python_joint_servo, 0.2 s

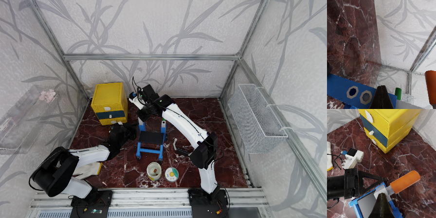R joints 43 114 121 -60 -8 -10, 364 57 276, 37 52 -77, 81 -58 0, 0. L joints -31 87 33 36 -5 -97, 372 90 156, 85 -43 -31, 32 -6 95, 0. Camera -119 -61 903, 63 -1 -77, -1 -100 1
right.servo_j([0.758, 1.982, 2.120, -1.039, -0.134, -0.168])
right.gripper.move(0.000)
left.servo_j([-0.545, 1.511, 0.577, 0.624, -0.090, -1.688])
left.gripper.move(0.000)

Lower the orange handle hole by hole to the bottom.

left.servo_j([-0.568, 1.532, 0.592, 0.629, -0.079, -1.703])
